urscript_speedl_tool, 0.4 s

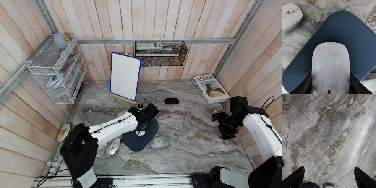R 427 667 298, -1 98 18, 18 18 -97, 84. L -4 703 329, -1 94 34, 100 1 0, 55. Camera 800, 0 77 63, 100 0 0

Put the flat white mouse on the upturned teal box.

speedl(in_tool([0.000, 0.000, 0.000, 0.00, 0.00, 0.00]), a=5) # right
rq_move(16) # right
speedl(in_tool([-0.005, 0.000, 0.012, 0.00, 0.00, 0.00]), a=5) # left
rq_move(127) # left
